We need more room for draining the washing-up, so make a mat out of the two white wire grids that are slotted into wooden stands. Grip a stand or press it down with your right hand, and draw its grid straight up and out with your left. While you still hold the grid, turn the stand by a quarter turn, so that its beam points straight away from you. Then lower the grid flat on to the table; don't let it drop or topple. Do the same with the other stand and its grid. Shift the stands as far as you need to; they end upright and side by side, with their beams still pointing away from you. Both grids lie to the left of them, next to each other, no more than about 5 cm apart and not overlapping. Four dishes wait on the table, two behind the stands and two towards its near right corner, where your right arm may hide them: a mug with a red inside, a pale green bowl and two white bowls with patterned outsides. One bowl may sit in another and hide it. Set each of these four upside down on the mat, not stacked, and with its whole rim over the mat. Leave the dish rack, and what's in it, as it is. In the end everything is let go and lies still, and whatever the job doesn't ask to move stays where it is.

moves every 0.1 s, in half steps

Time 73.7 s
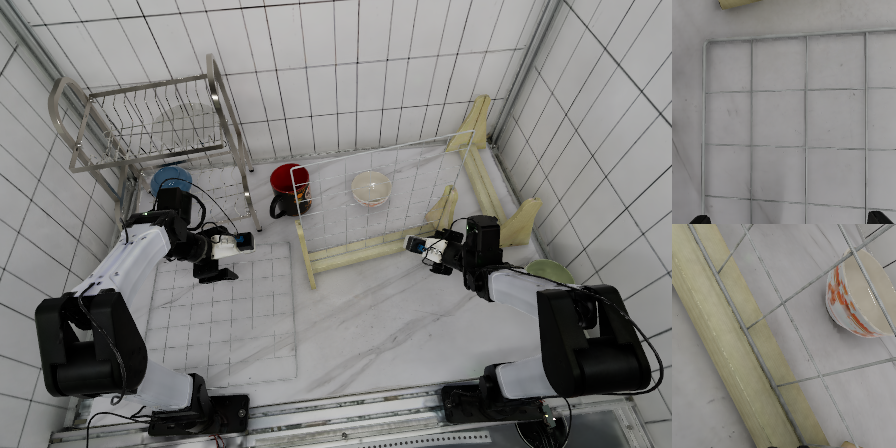C557 R546698365444554563528441576005 L437692351541588522510520402070

R473530479488472484491 L544452507535492507500
R469526486488468481500 L557448501541494510500
R465522489490466481500 L566434502546496508507
R465524489491464479500 L562428508549494508507
R465528484489466480500 L556434512547490507500
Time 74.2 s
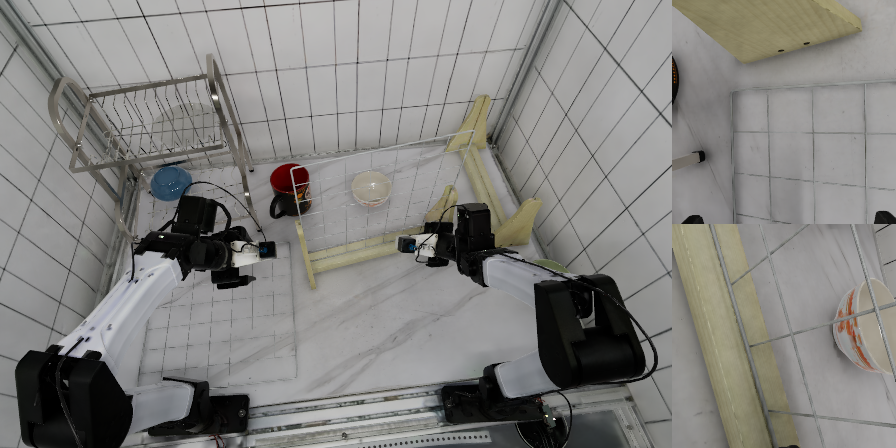C557 R541696368442559556508436576000 L450683347537585538506539408076

R467530485489466480500 L556434512548490505500
R468528488489466480500 L556432512551490504500
R469530489489468480500 L553430512550490501500
R471532490489472482500 L554424515552490498505
R472534488487476486500 L557422517553490496505
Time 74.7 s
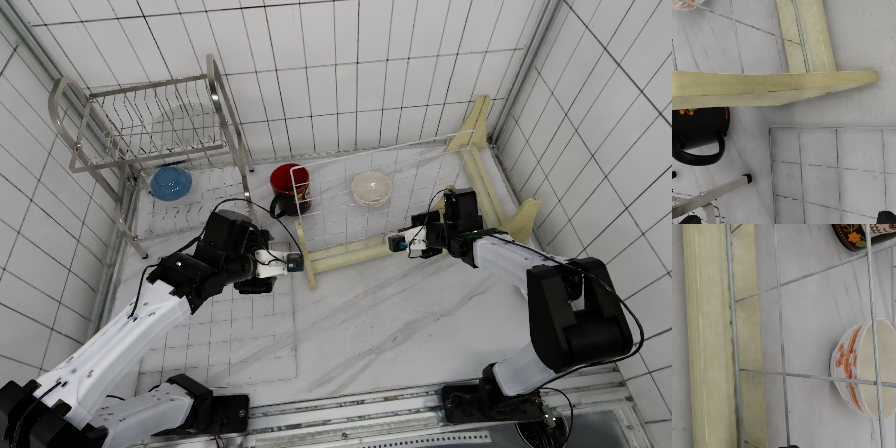C557 R536695372440564548488433573000 L463675343534576555500558419079

R476534490486480487500 L559422518554490494500
R484534488487486490500 L562418520553490492500
R491532483485492494500 L564414526554490490500
R497534477484494495500 L566410527555490488500
R497532477484496495500 L569410536555490488506
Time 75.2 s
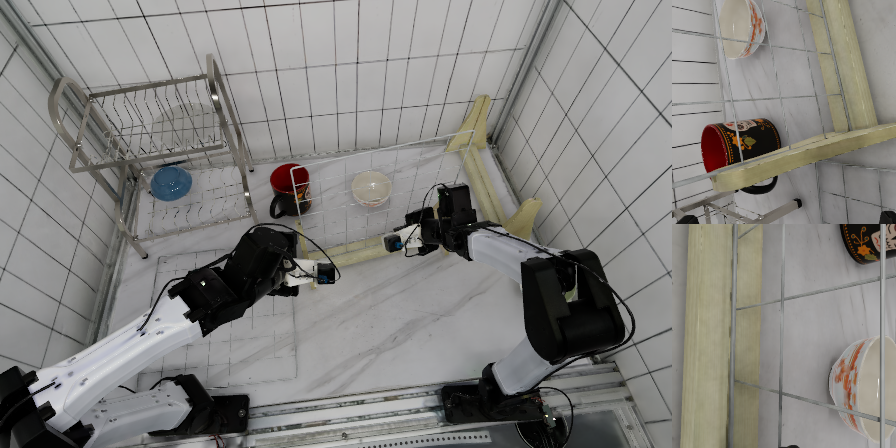C557 R533696373439565545481433572000 L478667342534563570495576435082

R496532479484496495500 L573408542555490486506
R495530481485498498500 L574402548556490484500
R497526482488498497500 L578388550558490483500
R498516487491500499500 L581378552561490482500
R500508493 L581378552561490482500
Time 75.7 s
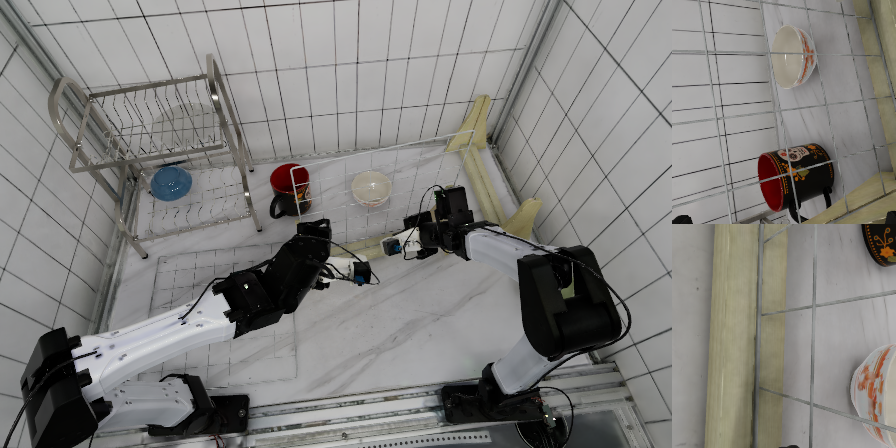C557 R533699371440569541479437575000 L494661347533546582492588454086

R500506496 L554394543549490480500
L551394539546490481500
L556390539548490482500
L574386541550492483500
L554402531541492482500
